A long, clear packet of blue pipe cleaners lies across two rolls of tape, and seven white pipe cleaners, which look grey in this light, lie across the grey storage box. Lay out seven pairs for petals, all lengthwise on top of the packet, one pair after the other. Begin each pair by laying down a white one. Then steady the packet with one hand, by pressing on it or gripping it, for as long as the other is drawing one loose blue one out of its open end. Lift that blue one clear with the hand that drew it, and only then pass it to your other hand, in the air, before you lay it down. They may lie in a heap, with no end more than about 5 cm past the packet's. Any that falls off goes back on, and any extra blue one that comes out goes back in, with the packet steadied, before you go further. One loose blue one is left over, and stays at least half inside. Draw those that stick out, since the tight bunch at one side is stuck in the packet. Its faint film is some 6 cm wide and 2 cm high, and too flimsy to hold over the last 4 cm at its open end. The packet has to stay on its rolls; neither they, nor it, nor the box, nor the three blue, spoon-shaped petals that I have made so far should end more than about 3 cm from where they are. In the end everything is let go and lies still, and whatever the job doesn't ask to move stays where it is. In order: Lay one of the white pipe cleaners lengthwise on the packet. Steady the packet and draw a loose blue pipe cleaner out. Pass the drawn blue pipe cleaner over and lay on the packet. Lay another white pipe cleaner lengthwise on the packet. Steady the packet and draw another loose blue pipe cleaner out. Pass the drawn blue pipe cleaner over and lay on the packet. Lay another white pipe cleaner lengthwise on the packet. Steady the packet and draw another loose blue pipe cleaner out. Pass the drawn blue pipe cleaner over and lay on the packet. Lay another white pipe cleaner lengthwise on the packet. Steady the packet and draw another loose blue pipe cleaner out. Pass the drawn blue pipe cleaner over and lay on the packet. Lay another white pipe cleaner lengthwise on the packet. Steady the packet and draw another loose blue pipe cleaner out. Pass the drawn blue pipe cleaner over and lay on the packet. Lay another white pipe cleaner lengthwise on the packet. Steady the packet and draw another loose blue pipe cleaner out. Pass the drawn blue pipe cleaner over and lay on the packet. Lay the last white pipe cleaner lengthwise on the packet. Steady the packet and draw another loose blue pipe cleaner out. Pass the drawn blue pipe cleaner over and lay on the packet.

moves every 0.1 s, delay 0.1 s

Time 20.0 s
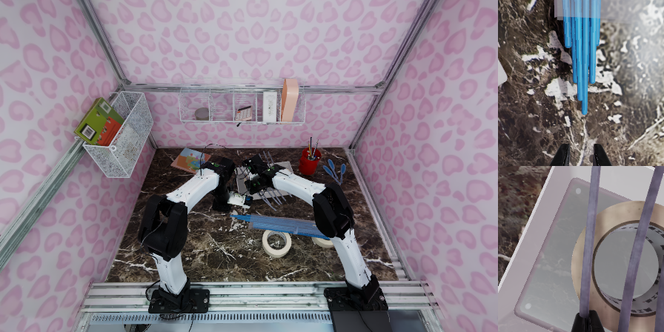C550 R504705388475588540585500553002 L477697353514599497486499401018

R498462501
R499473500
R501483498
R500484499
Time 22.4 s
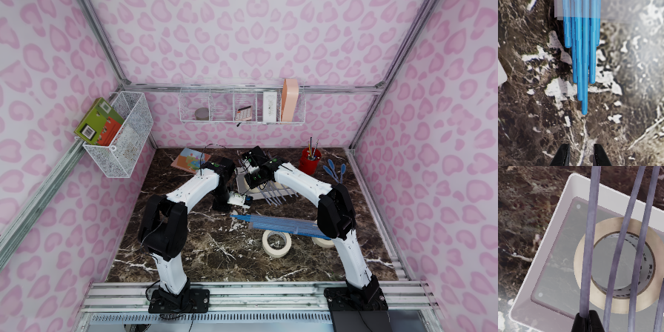C550 R503695389474587541585500553002 L477697353514599497486499401018

R524501470500484500499
R525492469502483502499
R525486472504485504499
R518489481504488504499
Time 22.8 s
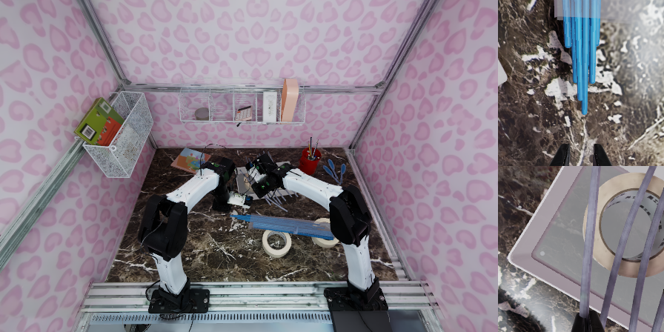C550 R512696376470589534575500566002 L477697353514599497486499401018

R518494479503488503499
R520498476502487502499
R527501468501486501499
R522498475501488501499
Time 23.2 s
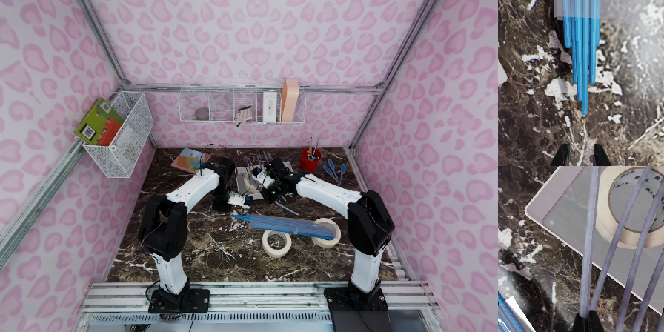C550 R518695369465589531568501573002 L477697353514599497486499401018

R521497475502488502499
R521499473502487502499
R527502465500486501499
R522500473500488501499
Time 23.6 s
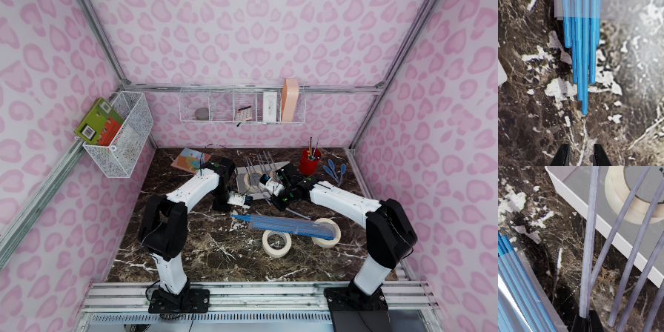C550 R526694360462588528559500581002 L477697353514599497486499401018

R521500472500487502499
R524503467499486501499
R529506460498485500499
R523504468498488500499
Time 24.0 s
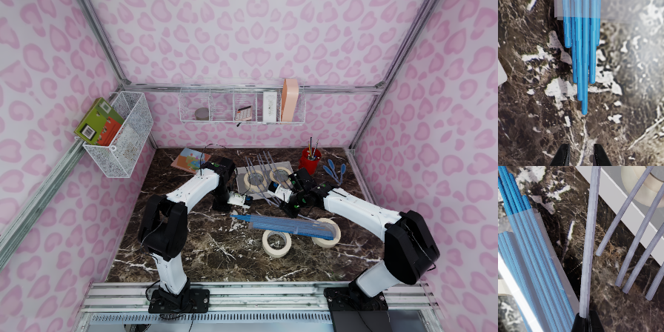C550 R534692351457587524548499588002 L477697353514599497486499401018

R522505467498487500499
R524508463497486500499
R528510458497486500499
R523508463497487500499
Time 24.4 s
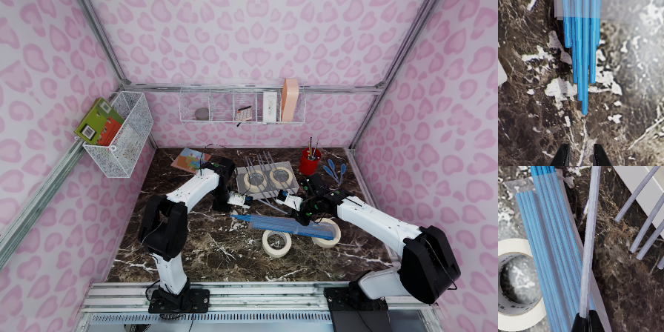C550 R541692344455587521540498592002 L477697353514599497486499401018

R516514470497486500499
R512521475496486500499
R511526477495487500499
R509523479496489500499
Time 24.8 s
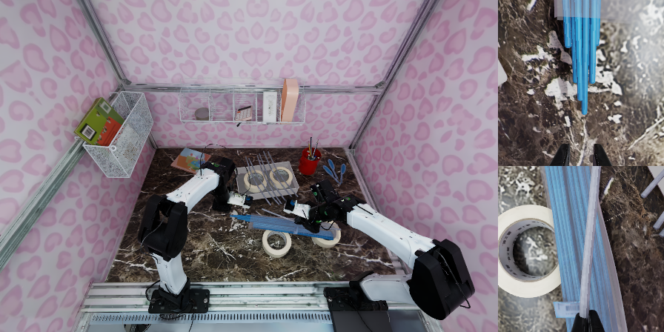C550 R547695337453587515528498596002 L477697353514599497486499401018

R506518483497491501499
R504516487497492501499
R502514490497493502499
R501515492497494502499
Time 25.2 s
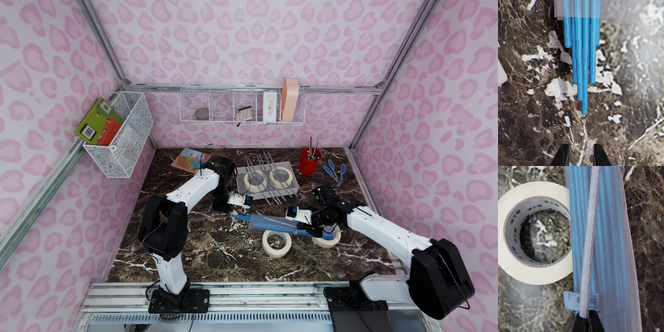C550 R548698335453587512521498598002 L477697353514599497486499401018

R501518491496495501499
R502520491496495501499
R502517491496496501499
R502513492496498501499
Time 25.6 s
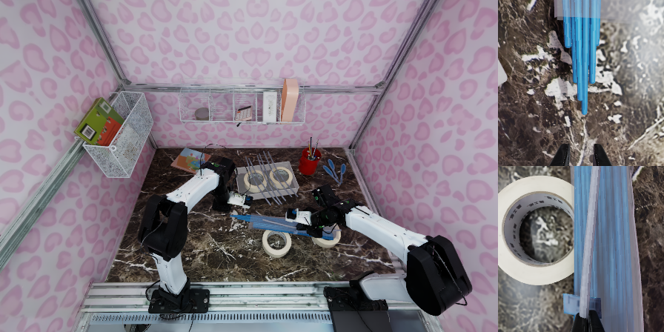C550 R548701334452587510516497599002 L477697353514599497486499401018

R501510492496498501499
R501510491495499501499
R502510491495499501499
R502510491495499501499
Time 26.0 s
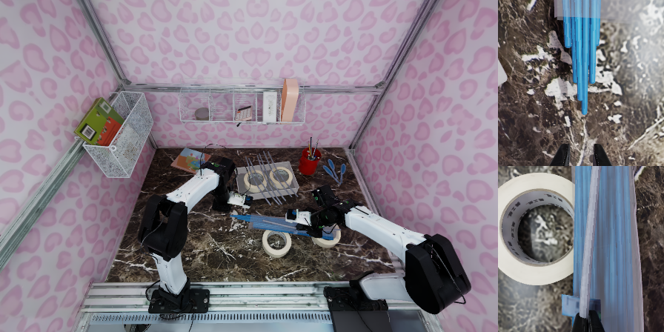C550 R548701334452587510515497599002 L477697353514599497486499401018

R502508492496500501499
R501505494
R500502497
hold
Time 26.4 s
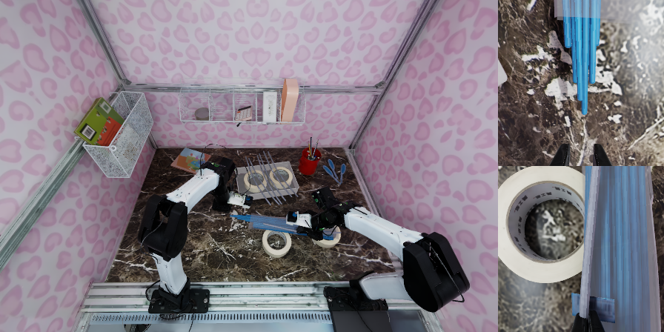C550 R548703332451587506514501599002 L477697353514599497486499401018

hold
hold
R500500500500500500514
R500500500500500500513
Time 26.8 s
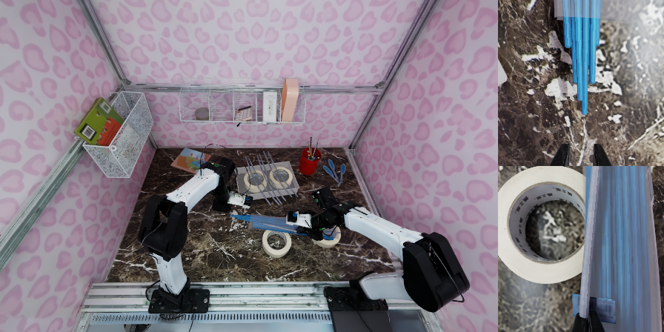C550 R548703332451587506514501599005 L477697353514599497486499401018

R500500500500500500509
hold
hold
hold
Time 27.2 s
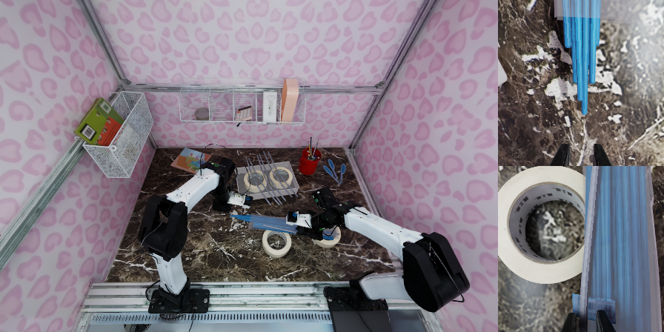C550 R548703332451587506514501599015 L477697353514599497486499401018

R505496502 L501503500
R510492504 L501507499
R516492507 L501510499
R518491509 L502512499
R518491510501498500540 L503512500
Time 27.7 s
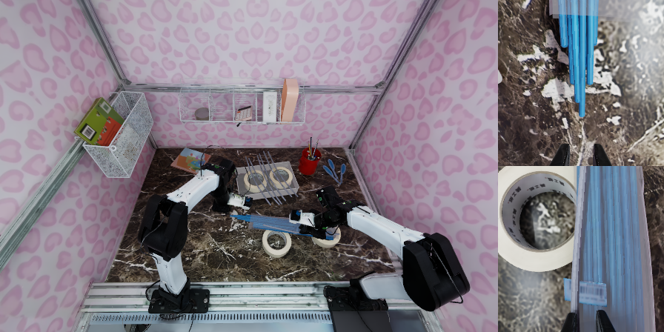C550 R552703334451587507517501599015 L477698352514599496486498401018

R518492510501497500540 L503513501
R518493508500496500540 L503514501501499500500
R519493508500496500536 L504513501
R512498505500496500526 L505513501
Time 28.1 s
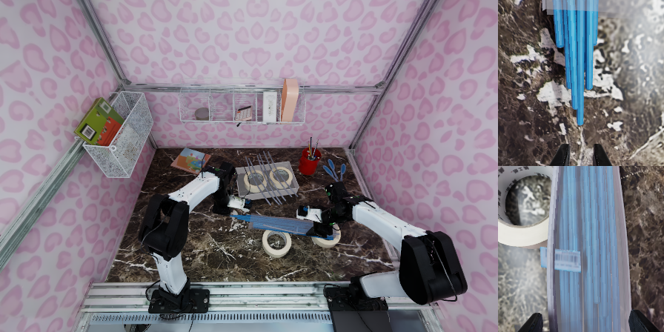C550 R560702338451587508518501598081 L477702352514599496486498401018

R504502502500496500509 L505513501
R499507499500497500500 L505513501
R498509500 L504513501
R498509499 L504510502
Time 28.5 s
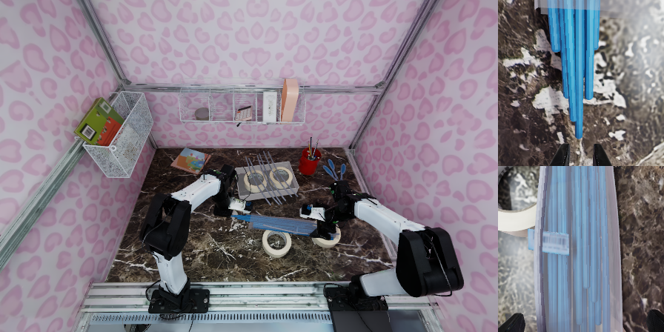C550 R562703339452587508517501599089 L478705352514599496486498401018

R498508500 L503509501
R498508500 L503508501
R498509500 L503509500
R498507499 L504510500
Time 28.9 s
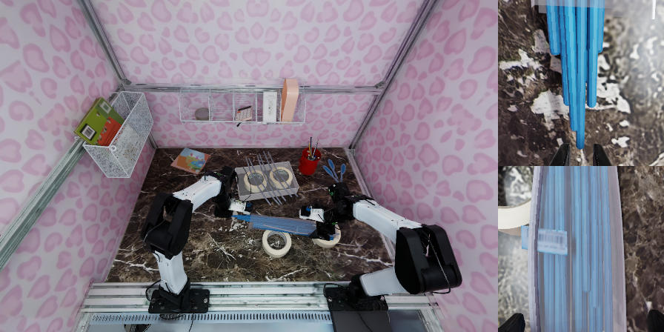C550 R562707339452587508517501599089 L478708352515599497486499401018

R498503499 L504511500
R498500500 L503508500
R498500499 L503505500
R498500499 L502503500
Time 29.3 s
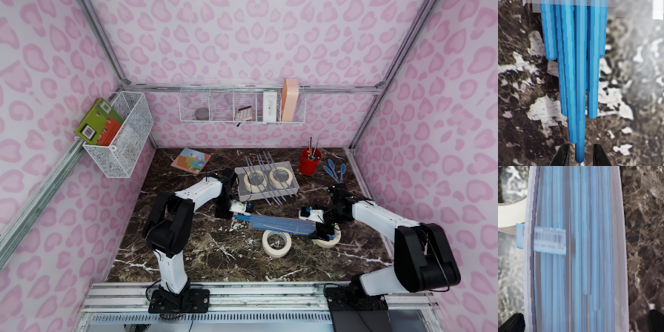C550 R562707339452587508517500599089 L478710352515599497486499401018

R498500499 L502503500
R498500499500498501467 L502503499
R498500499500498501467 L502502499
R499500499500499500483 L501502499
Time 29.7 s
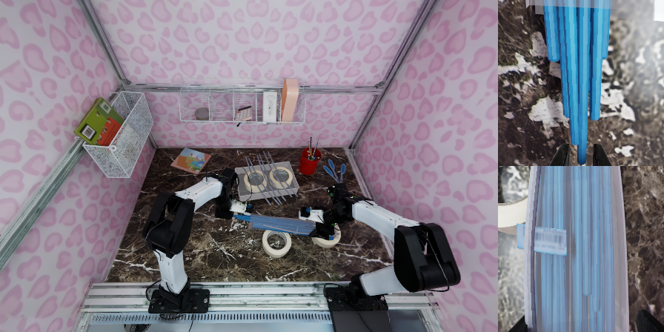C550 R562707339451587508516500599064 L479710352515599497486499401018

R499500499500499500493
R499500499500499500494
R499500499500500500494
R499500499500500500504
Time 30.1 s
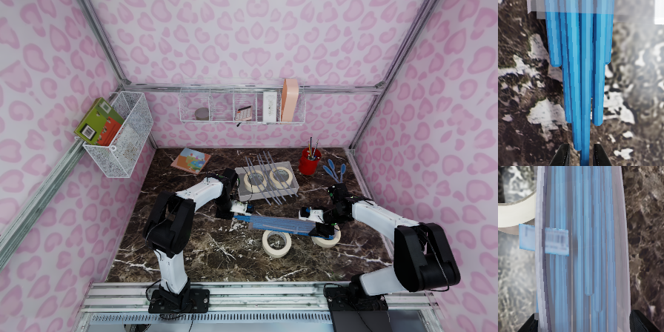C550 R562707339451587508515500599063 L479710352514599497486499401018

hold
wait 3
L500501498
L499501495
L499500495
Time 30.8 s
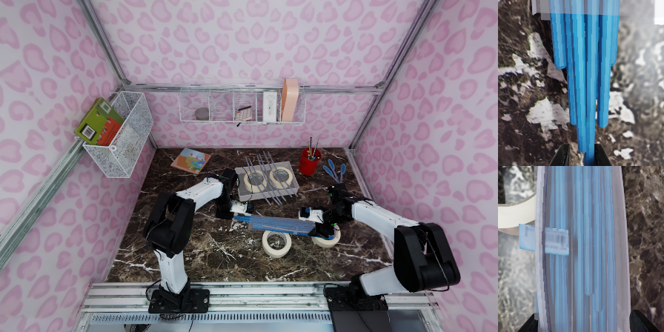C550 R562707339451587507515500599063 L479711351514599496486498401018

L500498498
L501495502502499499482
L501495502502499499482
L501495502502499499495
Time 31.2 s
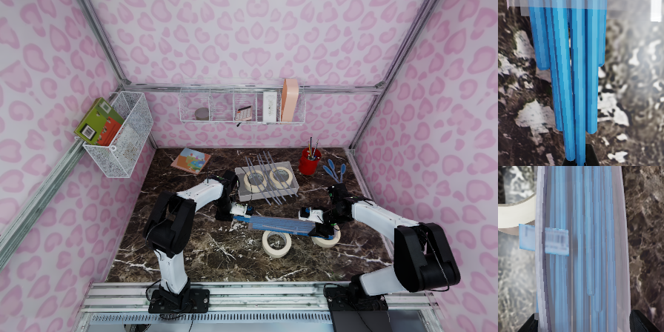C550 R561707339451587507515500599063 L478712350514599496487497401002

L501494502
L501495501
L501495501
L501492501501500499500
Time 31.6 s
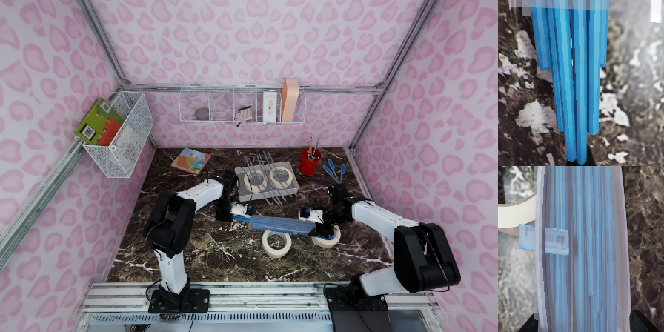C550 R561707339451587508515500599063 L478712350514599496487498401001

L501489501500500498500
L494491501496501499500
L488492500493502500500
L478493502492503500500
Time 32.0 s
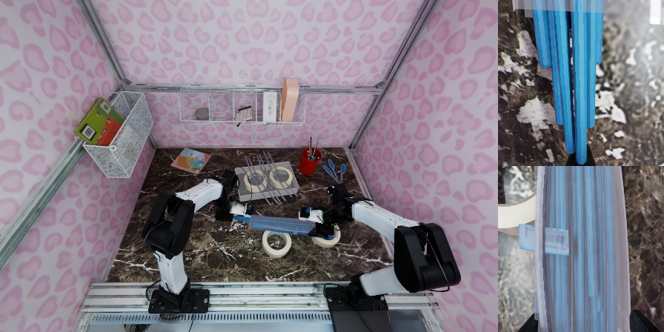C550 R561707339451587508515500599063 L478710350513599496487497401001

L469497503490503500500
R503502500 L462500503489503499500
R503502500 L459502503488504499500
R502501500 L458502502487504499500
